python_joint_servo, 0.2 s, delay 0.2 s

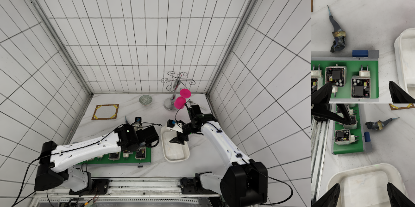R joints 8 77 60 -61 -44 -72, 234 -157 178, 5 71 -71, 100 -9 -2, 78. L joints -67 95 85 -70 -27 -66, 205 25 187, 48 3 -88, 2 -100 -2, 85. Camera -54 -65 800, 65 0 -76, 0 -100 0
right.servo_j([0.132, 1.344, 1.040, -1.070, -0.764, -1.258])
right.gripper.move(0.078)
left.servo_j([-1.166, 1.663, 1.484, -1.219, -0.467, -1.151])
left.gripper.move(0.085)

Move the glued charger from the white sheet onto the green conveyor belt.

left.servo_j([-1.157, 1.654, 1.503, -1.227, -0.472, -1.135])
